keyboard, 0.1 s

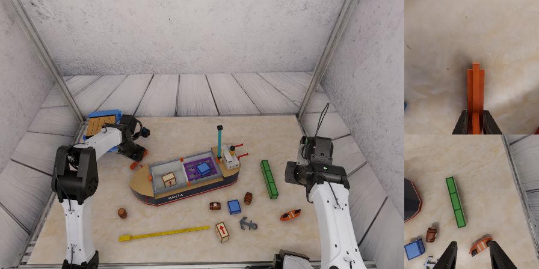R 312 665 410, 12 83 54, 98 0 -21, 41. L -289 836 599, 9 97 22, 88 3 -47, 15. Camera 865, 0 75 66, 100 1 0

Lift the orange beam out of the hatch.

L> r1 x15
